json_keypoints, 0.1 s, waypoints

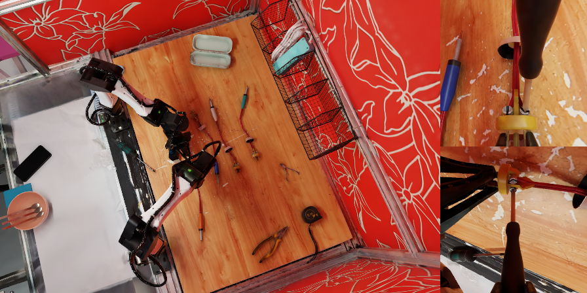R 193 -74 120, -21 40 -89, 7 -90 -42, 18. L 232 0 41, 18 -73 -66, -92 12 -38, 14. Camera 246 -350 1400, 9 24 -97, 94 -33 1
{"right": {"points": [218.3, -121.6, 227.0, 191.8, -56.6, 127.8, 194.3, -90.8, 111.9]}, "left": {"points": [210.9, 87.5, 120.9, 216.9, 2.2, 35.0, 248.1, -1.8, 47.9]}}

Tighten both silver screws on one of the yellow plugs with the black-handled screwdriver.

{"right": {"points": [214.7, -139.7, 216.5, 193.6, -62.3, 126.5, 188.3, -82.2, 113.9]}, "left": {"points": [211.5, 87.3, 124.1, 224.6, -1.2, 43.5, 242.8, -3.4, 51.4]}}
